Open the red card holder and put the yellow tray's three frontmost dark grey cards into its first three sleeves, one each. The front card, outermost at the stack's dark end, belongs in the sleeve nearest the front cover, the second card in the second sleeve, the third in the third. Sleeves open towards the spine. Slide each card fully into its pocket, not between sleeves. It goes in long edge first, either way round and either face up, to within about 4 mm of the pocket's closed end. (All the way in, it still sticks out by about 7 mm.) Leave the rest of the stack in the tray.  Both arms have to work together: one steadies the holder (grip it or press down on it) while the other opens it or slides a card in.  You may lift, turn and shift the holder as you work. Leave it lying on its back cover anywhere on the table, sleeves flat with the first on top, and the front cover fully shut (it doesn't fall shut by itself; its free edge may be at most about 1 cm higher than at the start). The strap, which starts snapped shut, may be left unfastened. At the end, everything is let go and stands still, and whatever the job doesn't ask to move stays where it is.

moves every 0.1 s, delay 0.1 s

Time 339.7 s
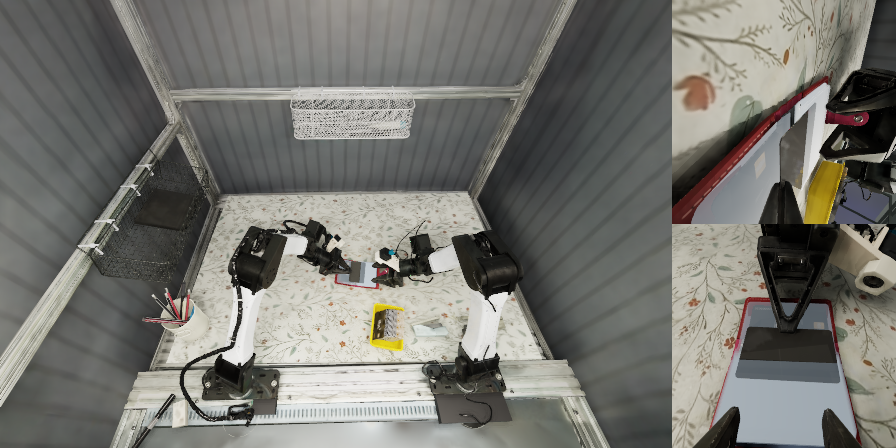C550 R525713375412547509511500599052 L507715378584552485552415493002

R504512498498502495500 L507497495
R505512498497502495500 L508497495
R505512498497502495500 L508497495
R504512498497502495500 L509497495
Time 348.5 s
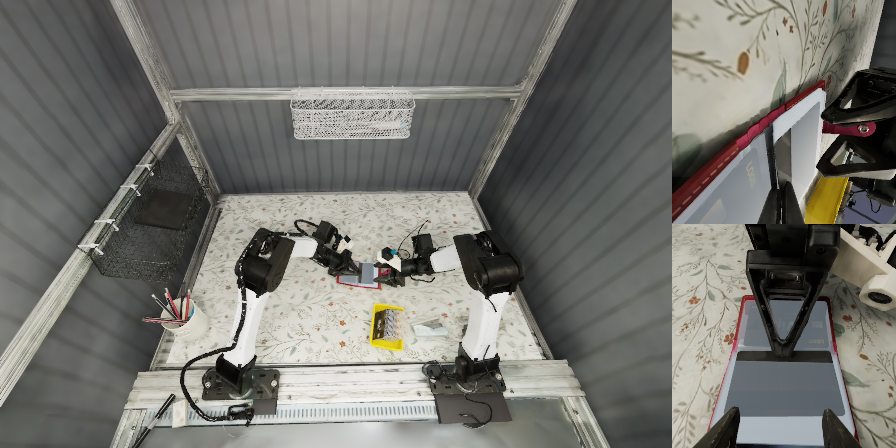C550 R527713375412546510511500599052 L514716376582556485555417490003

R506515498498503495500 L500499496
R506515498497503494500 L500499496
R506515498497503494500 L500499496
R506515498497503494500 L500499496
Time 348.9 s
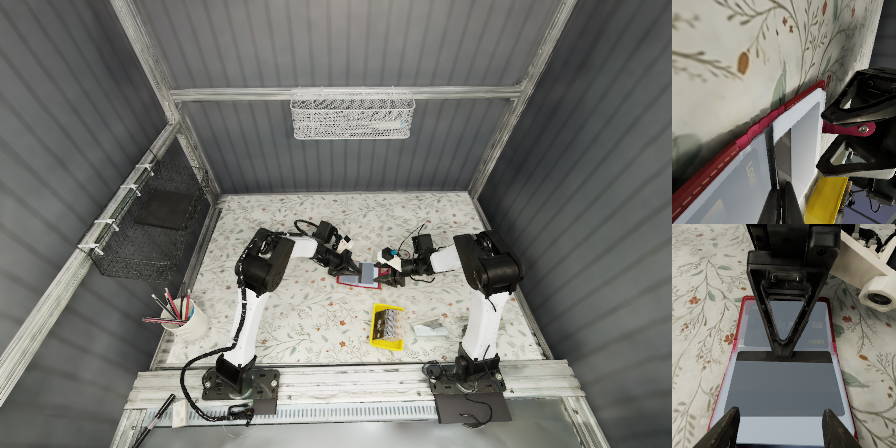C550 R527713375412546510511500599052 L514716376582555485554417490003

R506515498497503494500 L500499496
R506515498497503494500 L500499496
R506515498497503494500 L500499497
R506515498497503494500 L500499497
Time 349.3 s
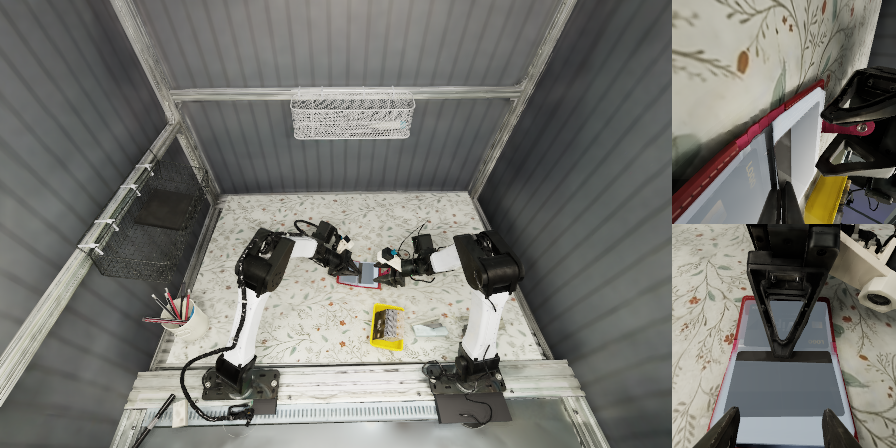C550 R527713375412546510511500599052 L514716376582555484554416490003

R506515498497503494500 L500499497
R506515498497503494500 L500499497
R506515498497503494500 L500499497
R506515498497503494500 L500499497
R506515498497503494500 L500499497
R506515498497503494500 L499499498
R506515498497503494500 L500499498
R506515498497503494500 L500499498
R506515498497503494500 L500499498
R506515498497503494500 L500499498
R506515498497503494500 L500499498
R506515498497503494500 L499499498
R506515498497503494500
R506515498497503494500
R506515498497503494500 L500499500
R506516498497503494500 L501499502500501501500
R506517498497503494500 L501499503500502501500
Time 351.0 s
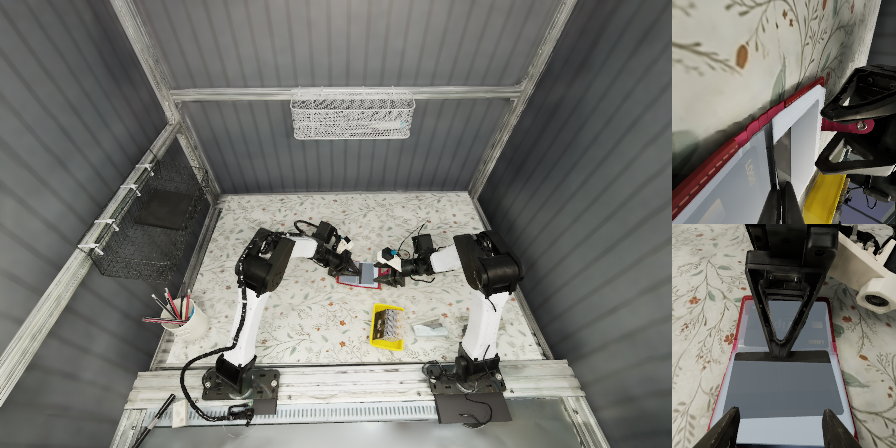C550 R527713375412546510511500599052 L514716376582554483553416491003

R507518498497503494500 L502499505
R507518498497503494500 L503498505500502500500
R507518498497503494500 L504498506
R507517498497503494500 L505497506502502500500
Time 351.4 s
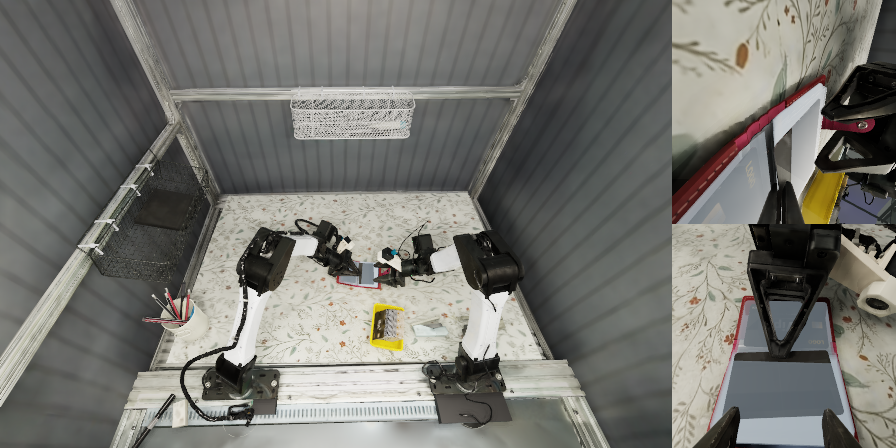C550 R527713375412546510511500599052 L514716376582554480553416492003

R507517498497503494500 L506497506503502500500
R506518498497503494500 L507496507504502500500
R506517498497503494500 L508496507504501500500
R506517498497503493500 L508496507504501500500
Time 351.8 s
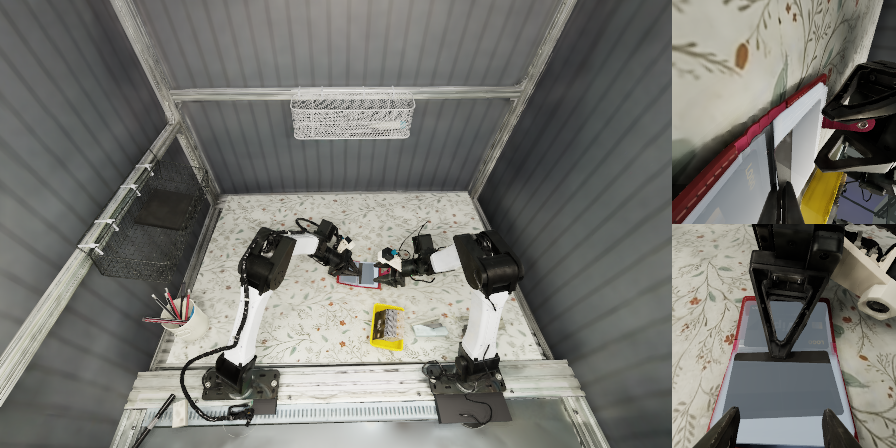C550 R527713375411545510511500599052 L514716376581554478554416493003

R506517498497503493500 L508496507505501500500
R506518498497503493500 L508496507505501500500
R507518498497503493500 L508496507505501499500
R506518498497503493500 L508496507505501499500
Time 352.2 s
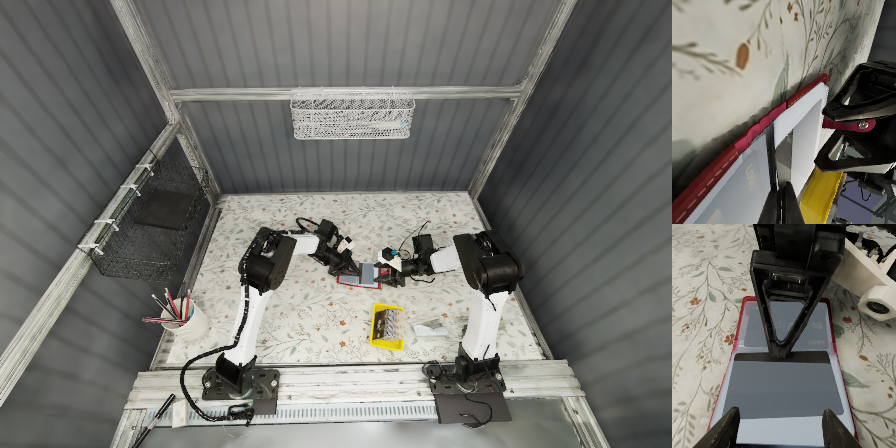C550 R527713375411545510511500599052 L514716376581554478554416493003

R506518498497503493500 L508496507505501499500
R506518498497503493500 L508496507505501500500
R506518498497503493500 L508496507505501499500
R506517498497503493500 L506496506506499500500
R506518498497503493500 L504497505506498500500
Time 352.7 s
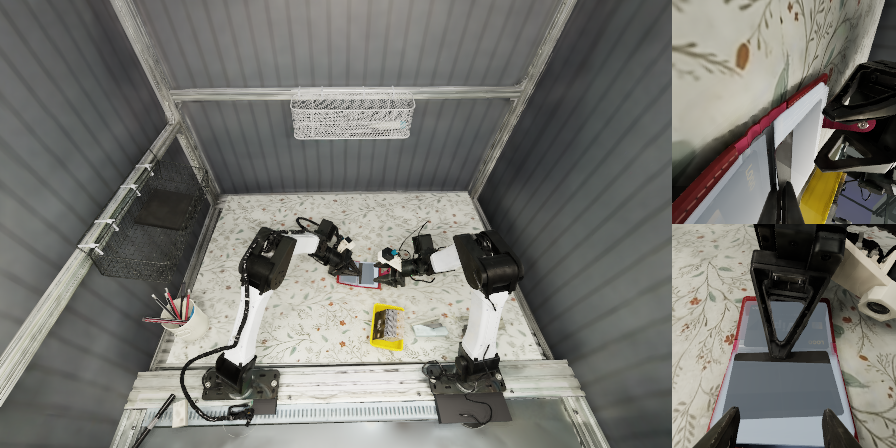C550 R527713375411545510511500599052 L515716376581554478554416493003

R507518498497503493500 L502498504505496501500
R507518498497503493500 L500498503505495503500
R506517498497503493500 L498498503505494504505
R506518498497503493500 L496499502504493506505
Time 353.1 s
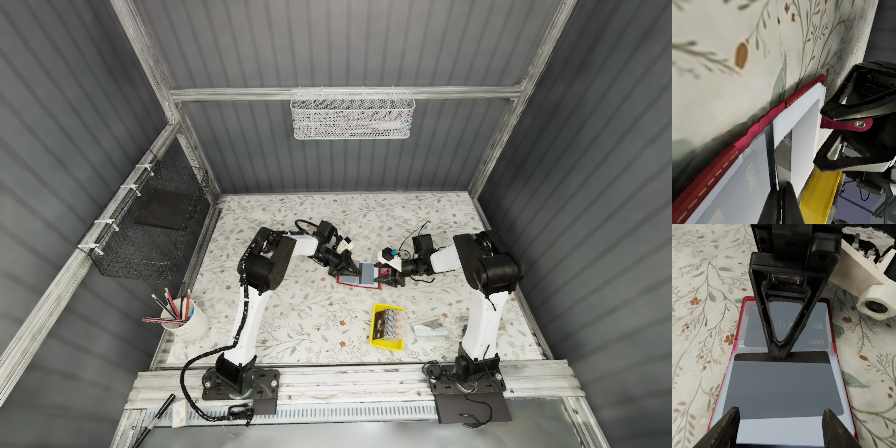C550 R527713375411545510511500599052 L515716375583551480551414493005

R506518498497503493500 L496499505503494506500
R506518498497503493500 L497498513504494506500
R506518498497503493500 L496498519505494506500
R506517498497503493500 L496498522506495506500
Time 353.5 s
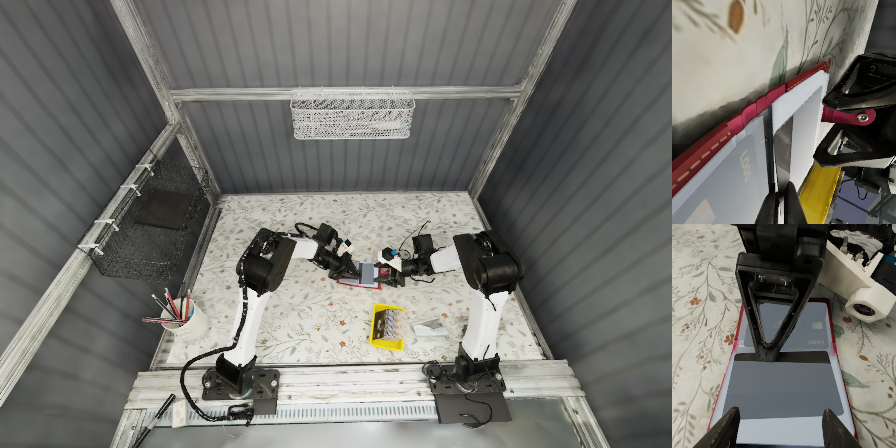C550 R527713375411545510511500599052 L515716373583551479551414495006

R506517498497503493500 L497498524506495506500
R506518498497503493500 L497499527507495506500
R506517498497503493500 L497499529508495505500
R506518498497503493500 L497499530509495505500
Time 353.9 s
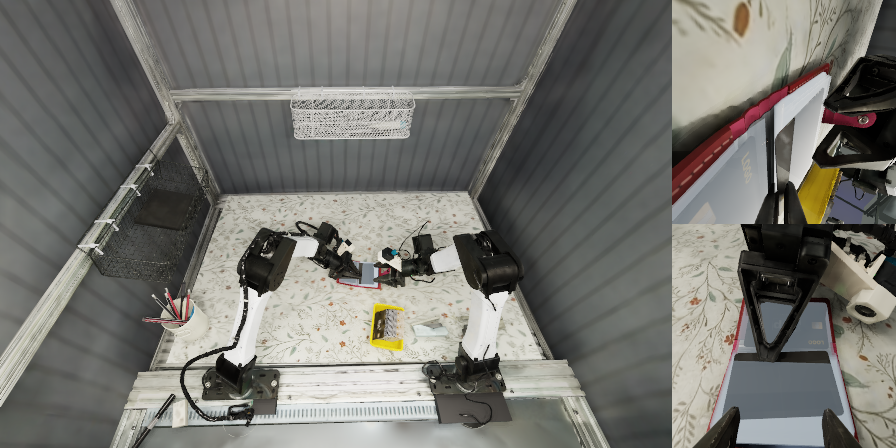C550 R527713375411545510511500599052 L515716373582552478553415498006

R506518498497503493500 L497499528509495504500
R506518498497503493500 L497498527510495504500
R506517498497503493500 L497498527510495503500
R507518498497503493500 L497498527510495503500
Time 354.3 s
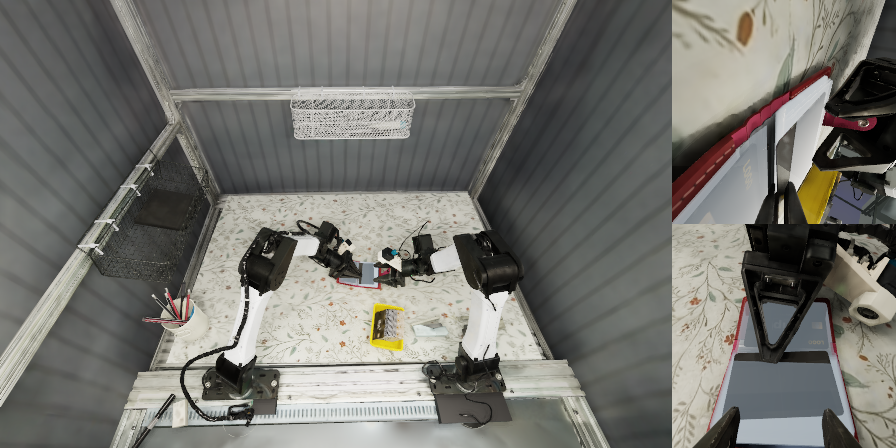C550 R527713375411545510511500599052 L515716374582552477554416499006

R506518498497503493500 L497498526510495503500
R506517498497503493500 L498498526510495503500
R506518498497503493500 L498498526511495503500
R506518498497503493500 L498498526511495503500
R506517498497503493500 L498498526511495503500
R507518498497503493500 L497498526510495503500
R507518498497503493500 L497499526510495503500
R506518498497503493500 L498498526510496503500
R506517498497503493500 L498498525510496503500
R506517498497503493500 L498498525510496503500
R506518498497503493500 L497498525511495503500
R506518498497503493500 L497499525510495503500
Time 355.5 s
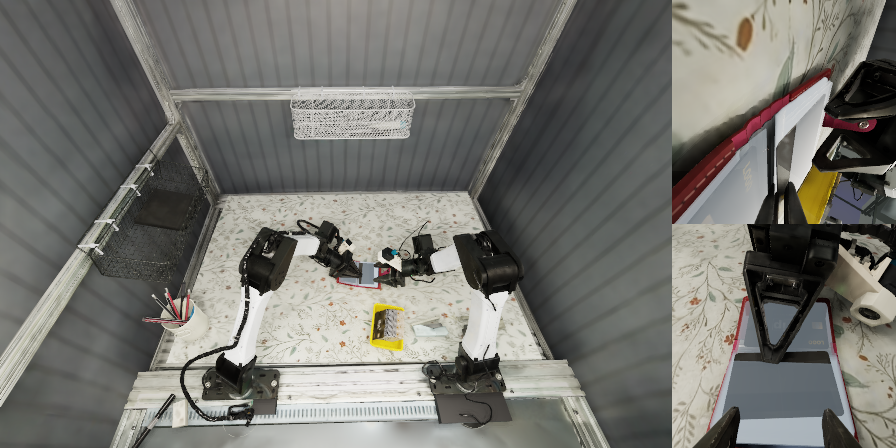C550 R527713375411545510511500599052 L515716374582553477554416498006

R506518498497503493500 L497499524510495503500
R506517498497503493500 L497499524510495503500
R506518498497503493500 L497499524510495503500
R506518498497503493500 L497498524510495503500
R506518498497503493500 L497498524510495503500
R506518498497503493500 L498499524510496503500
R506517498497503493500 L497499523510496503500
R506517498497503493500 L497499523510496503500
R506518498497503493500 L497499522509496503500
R506518498497503493500 L497499522509496503500
R506518498497503493500 L497499521509496503500
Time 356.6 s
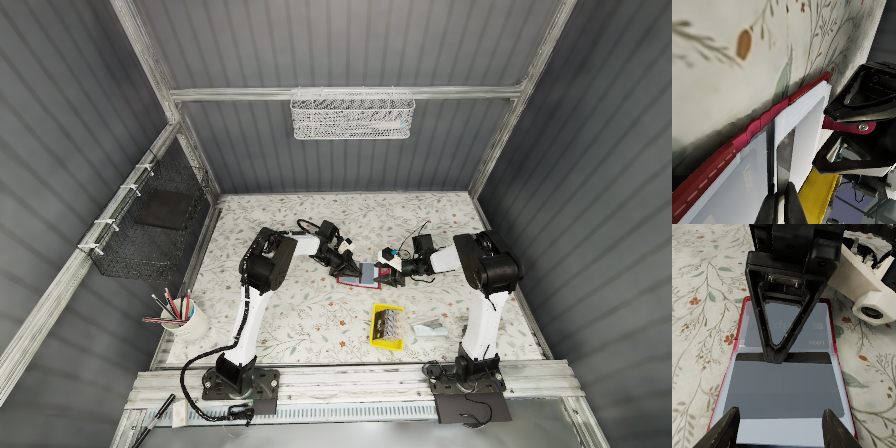C550 R527713375411545510511500599052 L515716375582553478554416498006

R506518498497503493500 L497499521509496502500
R506518498497503493500 L497498520509496502500
R506518498497503493500 L497499520508496502500
R506518498497503493500 L497499520508496502500
